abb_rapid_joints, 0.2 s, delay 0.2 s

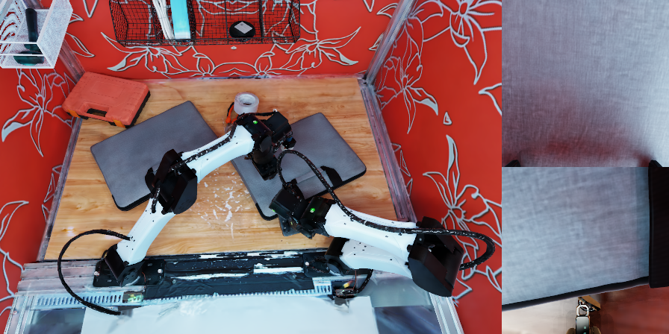R joints 54 59 26 -43 12 41, 129 -181 22, 29 6 -95, 21 -98 0, 7. L joints -51 140 129 -67 3 10, 309 -111 49, 8 -17 -98, -89 -46 1, 75. Camera -155 -31 916, 48 -3 -88, -5 -100 1
T_ROB_R: MoveAbsJ [54.4,58.7,26.1,-43.5,12.4,40.7], vmax, fine, tool0;
T_ROB_R: g_MoveTo 7.5;
T_ROB_L: MoveAbsJ [-51.2,140.4,128.9,-67.4,2.7,10.4], vmax, fine, tool0;
T_ROB_L: g_MoveTo 75.4;

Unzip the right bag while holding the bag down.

T_ROB_R: MoveAbsJ [60.1,60.4,26.8,-43.4,14.3,48.3], vmax, fine, tool0;
T_ROB_R: g_MoveTo 0.0;
T_ROB_L: MoveAbsJ [-51.7,141.1,128.7,-66.9,1.7,9.9], vmax, fine, tool0;
T_ROB_L: g_MoveTo 75.7;
